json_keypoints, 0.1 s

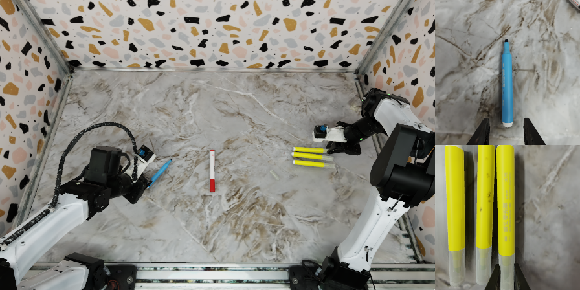R 387 -382 24, 0 34 -94, 100 -7 -2, 14. L 268 204 58, 46 -34 -82, -60 -80 0, 33. Camera -27 -9 819, 47 0 -88, 0 -100 0
{"right": {"points": [386.3, -422.1, 137.0, 369.9, -380.5, 24.4, 403.6, -382.7, 23.7]}, "left": {"points": [212.9, 244.8, 156.3, 252.0, 182.5, 57.9, 283.9, 224.9, 58.0]}}

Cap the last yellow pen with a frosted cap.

{"right": {"points": [389.0, -422.1, 133.1, 380.7, -380.9, 20.2, 400.7, -382.3, 20.0]}, "left": {"points": [212.9, 244.8, 156.4, 251.3, 181.7, 57.9, 284.6, 225.9, 58.0]}}
